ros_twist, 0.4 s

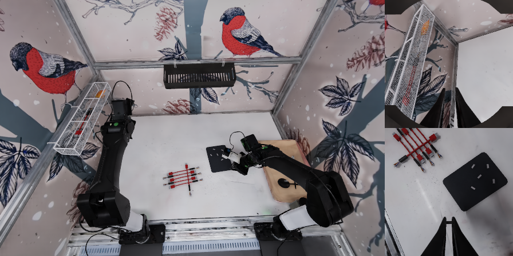R 278 -137 96, 15 43 -89, 89 -45 -6, 12. L 407 412 318, 62 51 -60, 10 -80 -59, 19. Camera -101 73 891, 64 0 -77, -2 -100 -1

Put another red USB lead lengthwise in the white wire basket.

right_twist: {linear: {x: -0.037, y: -0.024, z: 0.047}, angular: {x: 0.32, y: -0.13, z: 0.18}}
right_gripper: {position: 0.000}
left_twist: {linear: {x: -0.075, y: -0.100, z: -0.072}, angular: {x: -0.19, y: 0.06, z: 0.00}}
left_gripper: {position: 0.020}
